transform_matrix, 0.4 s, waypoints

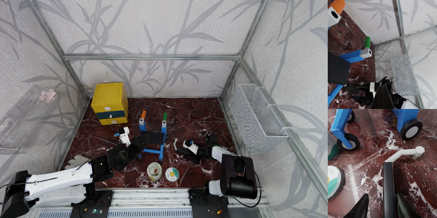R 228 -209 45, 26 73 -64, 91 -40 -9, 44. L 222 14 275, 80 -58 -16, -7 -35 94, 0. Camera -119 -61 903, 63 -1 -77, -1 -100 1
right matrix: 0.326 0.910 0.256 0.228 0.558 -0.404 0.725 -0.209 0.763 -0.094 -0.639 0.045; gripper: 0.044
left matrix: 0.598 -0.067 0.799 0.222 0.736 -0.347 -0.581 0.014 0.316 0.935 -0.159 0.275; gripper: 0.000

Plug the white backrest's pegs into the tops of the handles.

right matrix: 0.339 0.902 0.268 0.235 0.570 -0.424 0.704 -0.211 0.748 -0.085 -0.658 0.040; gripper: 0.030
left matrix: 0.599 -0.066 0.798 0.222 0.736 -0.346 -0.582 0.014 0.315 0.936 -0.158 0.275
